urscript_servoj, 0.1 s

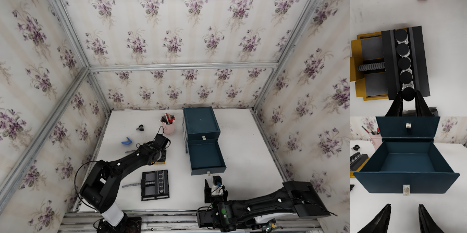R joints 90 72 28 -45 69 88, 152 -140 115, 94 4 -34, 4 -100 0, 41. L joints -34 97 60 -30 -13 -22, 332 125 66, 45 -2 -89, -14 -99 -5, 15. Camera -114 34 904, 66 -2 -75, -5 -100 -2
servoj([1.5782, 1.2510, 0.4946, -0.7924, 1.1985, 1.5381]) # right
rq_move(137) # right
servoj([-0.5948, 1.6876, 1.0426, -0.5151, -0.2262, -0.3895]) # left
rq_move(210) # left

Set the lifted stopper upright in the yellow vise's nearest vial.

rq_move(133) # right
servoj([-0.5952, 1.6932, 1.0336, -0.5163, -0.2289, -0.3957]) # left
rq_move(215) # left
